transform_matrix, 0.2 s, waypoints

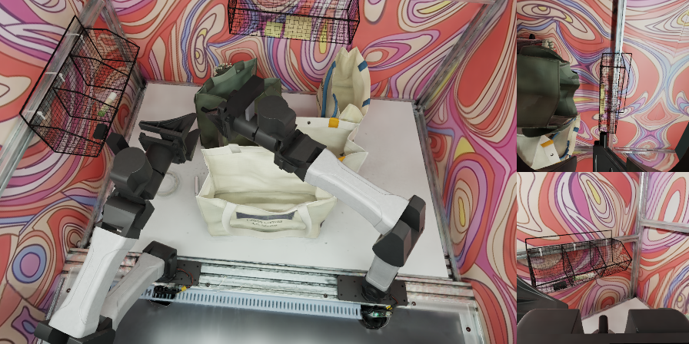R 301 175 383, 48 88 -3, 88 -48 0, 9. L 264 204 389, 98 -18 -2, 2 0 100, 56. Camera -155 27 961, 48 3 -88, 9 -100 1
right matrix: 0.012 0.877 0.480 0.301 0.024 -0.480 0.877 0.175 1.000 0.001 -0.027 0.383; gripper: 0.009
left matrix: 0.176 0.018 0.984 0.264 0.984 -0.004 -0.176 0.204 0.001 1.000 -0.018 0.389; gripper: 0.056

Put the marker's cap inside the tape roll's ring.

right matrix: 0.011 0.877 0.481 0.301 0.024 -0.481 0.876 0.175 1.000 0.002 -0.026 0.383; gripper: 0.000
left matrix: 0.176 0.026 0.984 0.283 0.984 -0.008 -0.176 0.200 0.003 1.000 -0.027 0.391
